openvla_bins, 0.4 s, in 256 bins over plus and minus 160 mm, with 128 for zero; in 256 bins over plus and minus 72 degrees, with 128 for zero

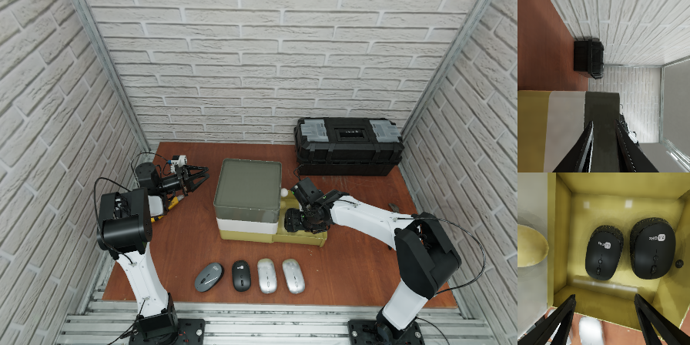R 141 181 894, -17 40 90, 98 3 17, 75. L -186 3 898, 91 -31 28, 0 -66 -75, 30. Camera 880, 1 -64 -77

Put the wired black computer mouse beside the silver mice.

128 127 129 128 128 129 208 128 128 128 128 128 128 83
